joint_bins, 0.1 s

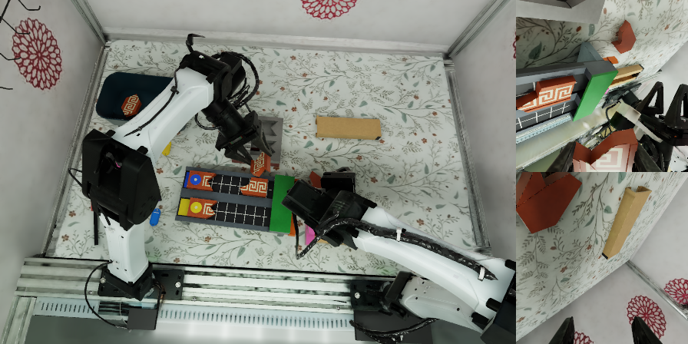R joints 56 85 54 -56 51 -41, 250 -167 140, 69 -38 -61, 71 24 66, 49. L joints -24 121 106 -83 47 -32, 291 39 166, -40 -61 -68, 30 -79 53, 45. Camera 25 37 800, 34 0 -94, 5 -100 2

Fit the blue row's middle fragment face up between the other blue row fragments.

119 128 129 128 117 129 152 126 127 127 127 123 141 83
